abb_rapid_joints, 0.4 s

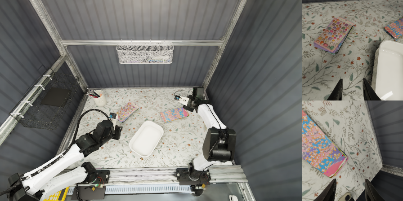R joints -5 90 70 -29 -9 -72, 428 -314 170, 65 10 -75, 72 -37 58, 46. L joints -42 52 38 -28 -15 -20, 243 148 165, 71 -29 -64, -30 -95 10, 29. Camera -126 -47 876, 64 -1 -77, -2 -100 0
T_ROB_R: MoveAbsJ [-4.9,89.9,69.8,-29.1,-8.9,-71.9], vmax, fine, tool0;
T_ROB_R: g_MoveTo 46.1;
T_ROB_L: MoveAbsJ [-41.8,51.5,38.3,-28.0,-15.0,-20.0], vmax, fine, tool0;
T_ROB_L: g_MoveTo 29.1;

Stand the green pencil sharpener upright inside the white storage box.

T_ROB_R: MoveAbsJ [-13.4,87.1,69.0,-38.3,-7.7,-66.8], vmax, fine, tool0;
T_ROB_R: g_MoveTo 50.2;
T_ROB_L: MoveAbsJ [-27.7,51.8,41.6,-31.6,-15.1,-20.5], vmax, fine, tool0;
T_ROB_L: g_MoveTo 30.1;
